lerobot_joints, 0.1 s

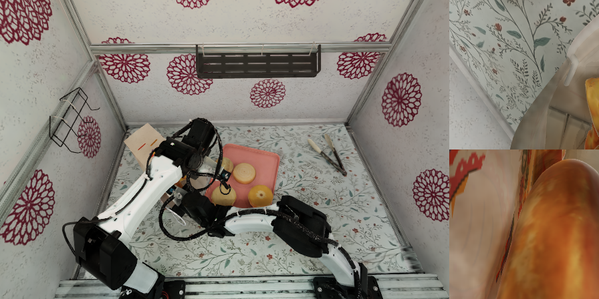R joints 67 132 87 28 21 -9, 298 260 143, 68 70 -23, 73 -63 27, 0. L joints -29 87 85 -58 -18 92, 343 165 251, 59 3 -81, -72 47 -51, 4. Camera -136 78 881, 64 -1 -77, -2 -100 -1
{"right_j1.pos": 67.4, "right_j2.pos": 131.8, "right_j3.pos": 87.4, "right_j4.pos": 28.2, "right_j5.pos": 21.3, "right_j6.pos": -9.4, "right_grip.pos": 0, "left_j1.pos": -29.4, "left_j2.pos": 86.6, "left_j3.pos": 85.1, "left_j4.pos": -58.3, "left_j5.pos": -18.3, "left_j6.pos": 91.8, "left_grip.pos": 4}

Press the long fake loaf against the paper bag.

{"right_j1.pos": 69.0, "right_j2.pos": 126.7, "right_j3.pos": 90.0, "right_j4.pos": 15.8, "right_j5.pos": 27.3, "right_j6.pos": -5.9, "right_grip.pos": 0, "left_j1.pos": -29.5, "left_j2.pos": 86.6, "left_j3.pos": 85.3, "left_j4.pos": -58.3, "left_j5.pos": -18.3, "left_j6.pos": 91.7, "left_grip.pos": 0}
